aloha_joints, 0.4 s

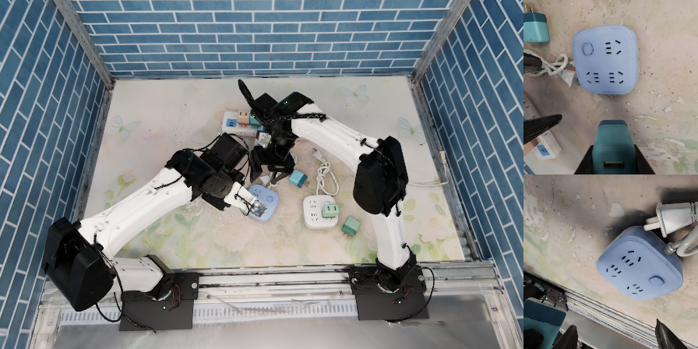R joints 41 123 111 -79 -27 30, 260 23 123, -32 34 -89, 12 -91 -39, 60. L joints -42 76 61 -54 2 83, 214 102 141, 24 -25 -94, -76 55 -34, 26. Camera -131 50 901, 46 -3 -89, -3 -100 1
[-0.738, 1.332, 1.066, -0.946, 0.029, 1.450, 0.28, 0.721, 2.142, 1.936, -1.378, -0.467, 0.523, 0.64]

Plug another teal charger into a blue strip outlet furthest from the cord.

[-0.694, 1.603, 1.303, -1.098, 0.240, 1.412, 0.00, 0.663, 1.959, 1.648, -1.195, -0.263, 0.132, 0.64]
